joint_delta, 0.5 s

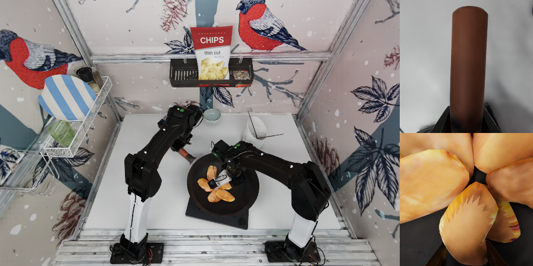R joints 43 105 82 -66 7 -74, 266 -91 90, 8 -7 -99, 90 44 4, 39. L joints -28 122 126 -91 -21 -80, 391 162 182, 20 29 -94, 80 -60 -2, 31. Camera -119 51 884, 64 0 -77, -1 -100 -1

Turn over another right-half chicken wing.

R501495497507500499496 L500500500500500500493
